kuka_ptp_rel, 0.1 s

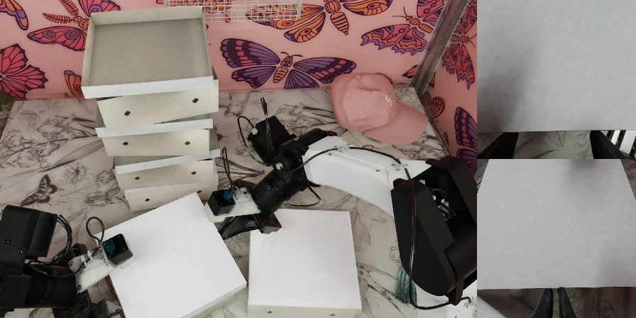R joints 34 112 80 -48 -46 -81, 260 17 116, -30 68 -67, 88 46 8, 8. L joints -10 41 33 -59 23 47, 148 208 124, 29 -46 -84, -88 -48 -4, 74. Camera -117 1 803, 62 -1 -78, 0 -100 1

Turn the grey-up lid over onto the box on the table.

R: PTP_REL {A1 -0.04, A2 0.31, A3 0.39, A4 -0.12, A5 0.13, A6 -0.01}
R: GRIP(6.9)
L: PTP_REL {A1 -0.07, A2 0.17, A3 0.12, A4 -0.22, A5 0.02, A6 0.37}
L: GRIP(74.9)
